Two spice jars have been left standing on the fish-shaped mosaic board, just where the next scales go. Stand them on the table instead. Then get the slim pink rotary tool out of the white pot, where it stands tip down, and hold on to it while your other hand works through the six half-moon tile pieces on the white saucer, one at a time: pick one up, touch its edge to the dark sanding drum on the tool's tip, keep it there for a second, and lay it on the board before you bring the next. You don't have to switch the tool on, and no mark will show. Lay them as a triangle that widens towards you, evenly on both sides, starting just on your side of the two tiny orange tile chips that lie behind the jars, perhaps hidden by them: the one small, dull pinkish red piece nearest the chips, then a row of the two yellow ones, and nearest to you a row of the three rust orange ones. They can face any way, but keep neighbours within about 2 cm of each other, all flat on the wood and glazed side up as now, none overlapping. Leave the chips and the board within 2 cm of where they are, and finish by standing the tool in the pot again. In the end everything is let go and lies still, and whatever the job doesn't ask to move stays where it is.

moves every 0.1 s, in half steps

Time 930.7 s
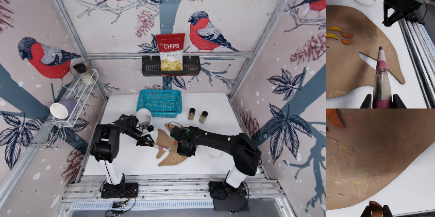C551 R533710321501600499599499483013 L487699337581552473490465407024

R364474492504478501490
R381482494503478500490
R419494501503486500490
R446502504501490499490
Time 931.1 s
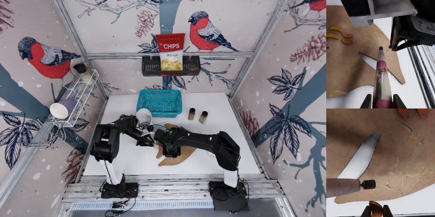C551 R514711320501600499600499495013 L487699337581552473490465407024

R476504505
R485502507
R487494507503496503490
R487490507504496504490
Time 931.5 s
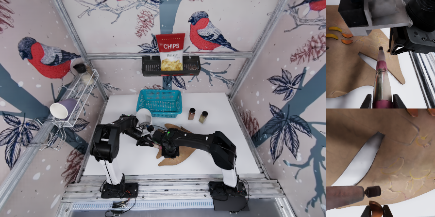C551 R513713320503600498600497496013 L487699337581552473490465407024

R487488507504498504490
R487490507504498504490
R487488507504498504490
R487488507504498504490
R487490507504498504490
R487490507504498504490
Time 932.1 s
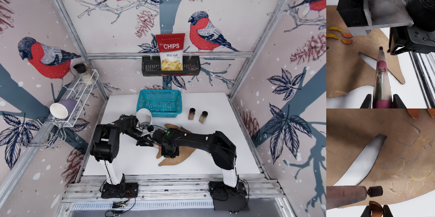C551 R513712320502600499600498497013 L487699337581552472490465407024

R490492504
R494496503
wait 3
R502498504
R504498507
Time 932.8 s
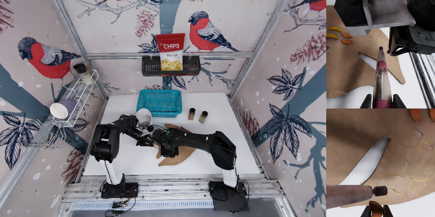C551 R512712321501600500600499498013 L487699337581552473490465407024

R509498514
R512498520
R512498520
R513498524
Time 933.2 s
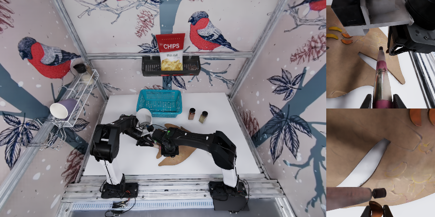C551 R512712322501600500600499499013 L487699337581552473490465407024

R510498518
R507498513
R506498508
R506498508
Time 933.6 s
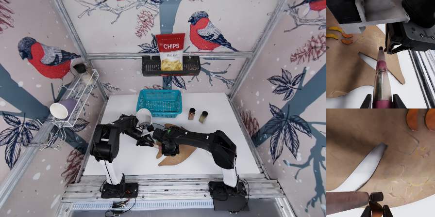C551 R513712323501600500600499499013 L487699337581552473490465407024

R506498508
R504500507
R503498503
R503498503
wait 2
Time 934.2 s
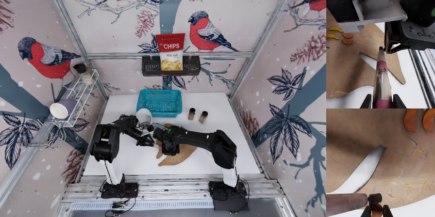C551 R513712324501600500600499498013 L487699337581551473490466406024

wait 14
R504500496
R510500490
R534500488
R555500486
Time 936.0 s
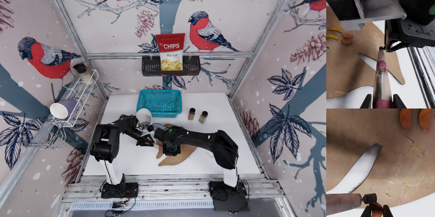C551 R516712323501600500600499498013 L487699337581551472490465407024

R570502514
R569502544501496501490 L499502504
R558508575500492503490 L499502507
R553514586499488501490 L499502507
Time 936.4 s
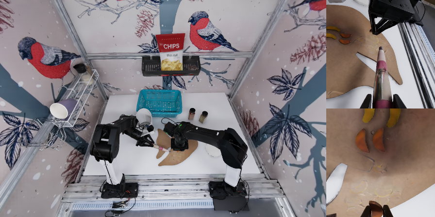C551 R529711332501600500600499494013 L487698336581551471490463407024

R545518589499486501490 L499502507
R535524588499484501490 L499502507
R520540563497482500490 L499502507
R509554539496484499490 L500502506
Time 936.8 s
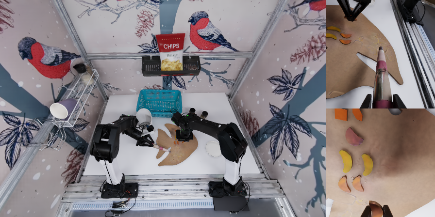C551 R537713347500600502600500495013 L487699336581551472490464407024

R498552514496486499490 L500502506
R489548503496488502490 L499500504
R487536496496490502490
R490530490494494500490
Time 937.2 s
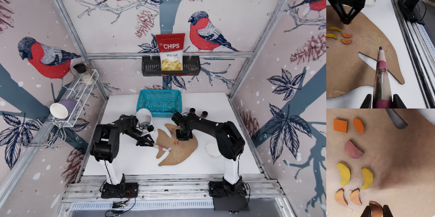C551 R536716349500600503600500499013 L487699337581551472490465407024

R494530486493494499490
R495530485493496499490
R495530485493496499490
R497530483491496497490
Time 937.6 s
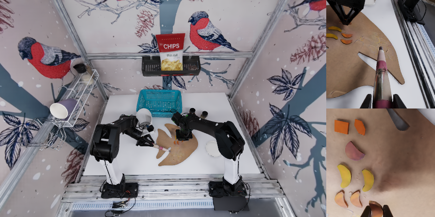C551 R536717349500600503600500500013 L487699337581551472490465407024

R497526483491496497490
R495514487494498500490
R494504492
R493498496
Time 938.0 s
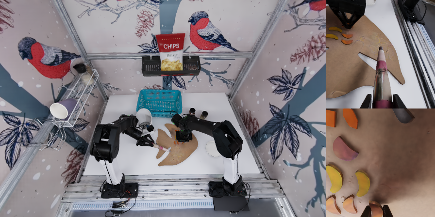C551 R537720348501600500600499500013 L487699337581551472490466407024

R494498497
R496498499
R497498497
hold
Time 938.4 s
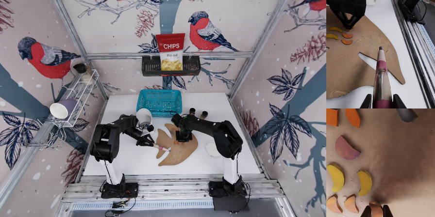C551 R536720348500600499600500500013 L487699337581551472490466407024

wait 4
R499502501
R499508501
R499512501
R499516501
R499514501
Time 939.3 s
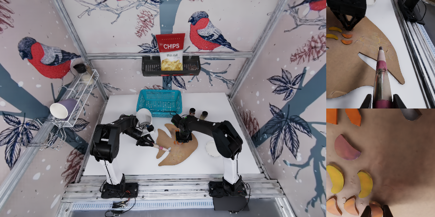C551 R536721348500600500600500501013 L487699337581551472490465407024

R499514501
R500512500499500499514
R501512499499500499507
R501510499499500499505
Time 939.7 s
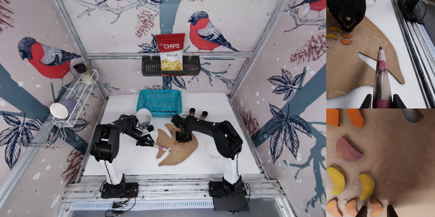C551 R536721348499600501600501501021 L487699337581551472490465407024

R501508499
R501490499
R500472500
R500450500 L494494503500494503490
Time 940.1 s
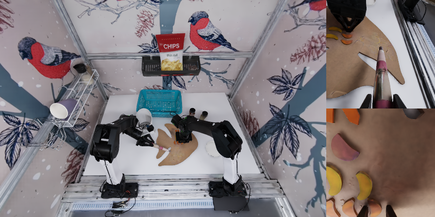C551 R536721347500600499600500501020 L487699337581551472490465407024

R500430503 L489488506499488507490
R506432503 L476468513499476513490
R516440498 L462452519499464518490
R538436495 L448438525499450521490
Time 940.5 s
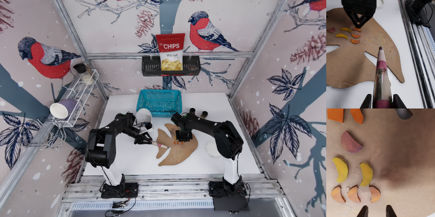C551 R537716347501600498600499501020 L483691339581556483502468405024

R554428496 L441432527499442524490
R569424494 L441432527496436524490
R578426491 L441436527496434524490
R565442490 L441438533498434523490
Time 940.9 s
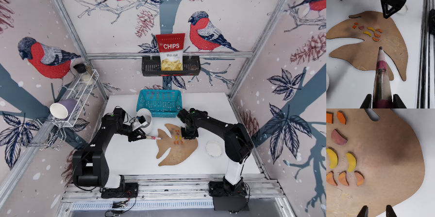C551 R545707347500600500600500500020 L474678341575566508533473410024

R549456489 L440436540501432523490
R531472491 L439436547505430521490
R521478492 L439436550508428521490
R515480495 L442444555510426521490
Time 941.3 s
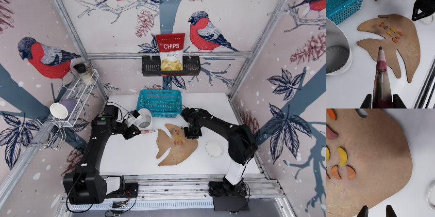C551 R548705346500600499600500501020 L466668344561573530562479425024

R514480497 L444448565513426521490
R513480498 L452462570513432518490
R513480498 L464470573514440514490
R510482498 L477478564514456511490
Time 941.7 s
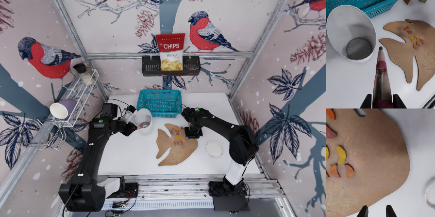C551 R549703346500600499600500501020 L461664348544578544583485446024

R507488498 L486480556516468507490
R504496498 L490478548516478504490
L493476545518486501490
L495476543520490502490
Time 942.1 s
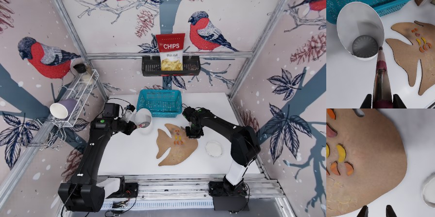C551 R550702346500600500600500502020 L460665349538580546587486453024

L497474541520492502490
L497476541520494502490
L497476541520494502490
L497476538518496501490
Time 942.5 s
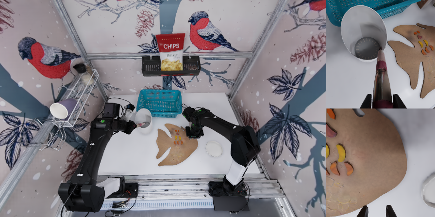C551 R550702346500600500600500502020 L459664351537579549588487455024

L499478533516498501490
L499484524513498501490
L500492517508500500490
L500500508
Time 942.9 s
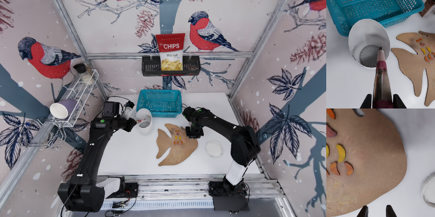C551 R550702346500600500600500502020 L459661354536576554589491455024

L500504503
L501506499
L500508497
L500508497
L501508496
L501506496
L501506496
L501506496
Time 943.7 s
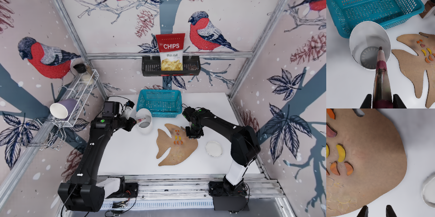C551 R550702346500600500600500501020 L459661355536575555589491455024

L501506496
L500504497
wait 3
L499502510501492501490
L496506524503482506490
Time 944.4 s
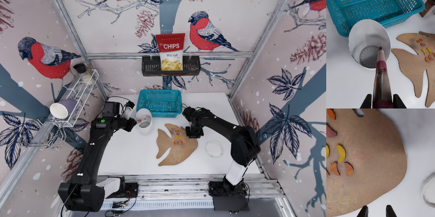C551 R550702346500600500600500501020 L459662355535576555589491455024

L501518542503470508490
L504528559504460510490
L506542564502456510490
L504548565503452508490
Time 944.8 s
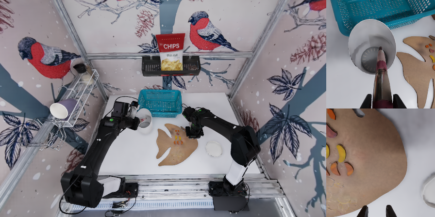C551 R550702346500600500600500501020 L463669360526578556594493466024

L503552558503454508490
L504554554504454507490
L503556547504456507490
L502556541504458507490
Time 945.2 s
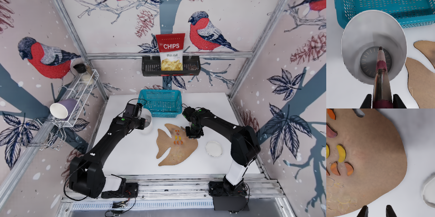C551 R550702346500600500600500501020 L467680365515581556598495482024

L499552533506466506490
L496546527506472506490
L493536521507480504490
L492530517509486505490
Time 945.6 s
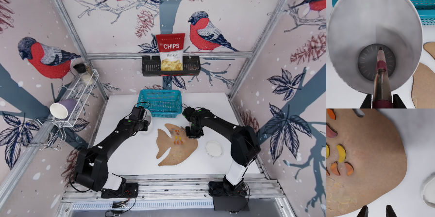C551 R550702346500600500600500501020 L468690366509583556599496491024

L490522513507490504490
L490516510506492506490
L492504512506492506490
L490502510504492507490
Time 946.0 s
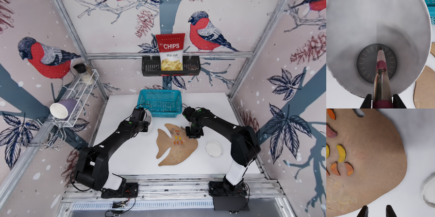C551 R550702346500600500600500501020 L468692367508582556600495492024

L490500507504492507490
L490500507504494507490
L490500507503494506490
L490500507503494506490
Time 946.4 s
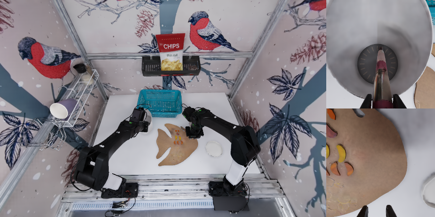C551 R550702346500600500600500501020 L467692367507582557600496492024

L492500506503494506490
L493498504502496504490
L497498503
hold
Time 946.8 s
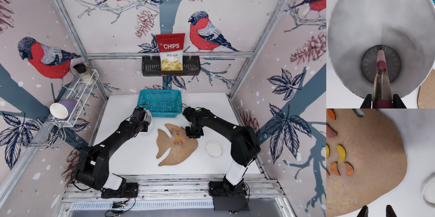C551 R550702346500600500600500501020 L467693368504582558600499494024

hold
hold
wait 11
L501498501501500499514
L500498500501500499512
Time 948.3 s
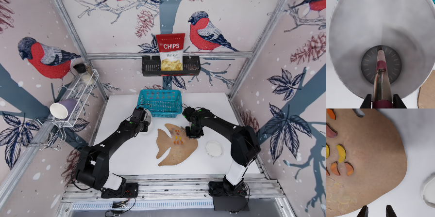C551 R550702346500600500600500501020 L467692368504581558600499495030

L500498500500500500510
hold
L500496494
L498496490
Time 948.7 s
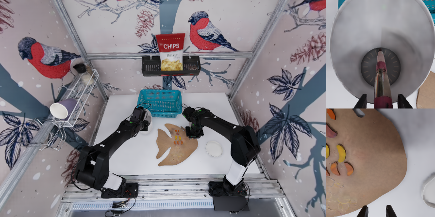C551 R550702346500600500600500501020 L467691369505581559600498495035

L497488483
L495478476
L494462469
L493450463
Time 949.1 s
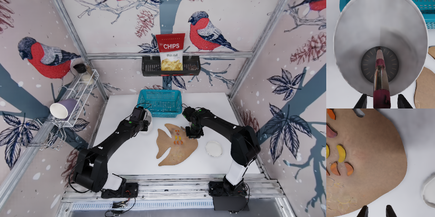C551 R550702346500600500600500501020 L467688367505581559600498494035

L492438456
L489436451
L486436445494498503500
L483442445493498504500
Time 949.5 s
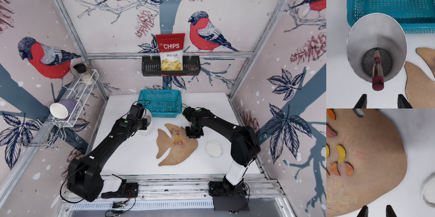C551 R550702346500600500600500501020 L468675362507579561600496493035

L483460451492496506500
L482476458490496507500
L484496468490496507500
L484504476492496506500
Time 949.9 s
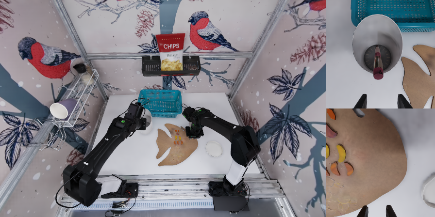C551 R550702346500600500600500501020 L467670358507580560600497494035

L487506482494498506500
L488502486
L490500488
L488500489
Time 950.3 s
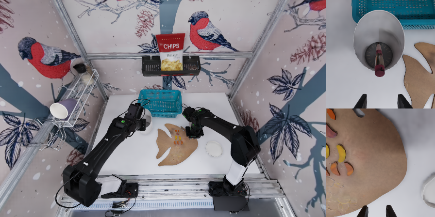C551 R550702346500600500600500501020 L467670357506581559600498494035

L491500492
L494502494
L496504496
L499504499
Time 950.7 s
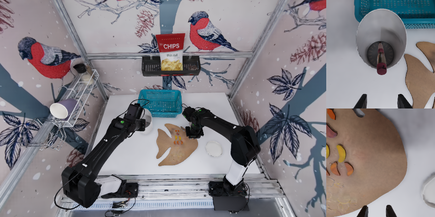C551 R550702346500600500600500501020 L466670356504581558600499495035

hold
hold
hold
hold
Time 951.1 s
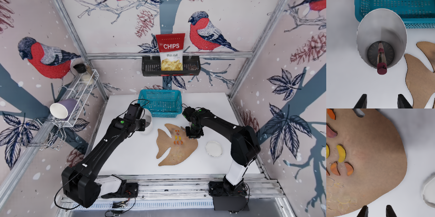C551 R550702346500600500600500501020 L466670356504581558600499495035

hold
hold
hold
hold
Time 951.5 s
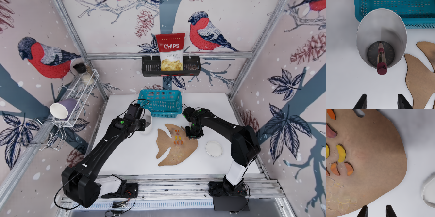C551 R550702346500600500600500501020 L466670356504581558600499495035

hold
hold
hold
hold
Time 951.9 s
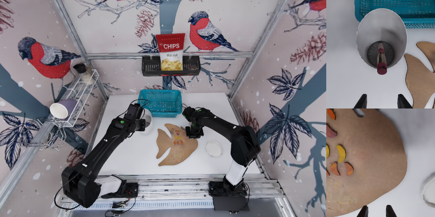C551 R550702346500600500600500501020 L466670356504581558600499495035

done
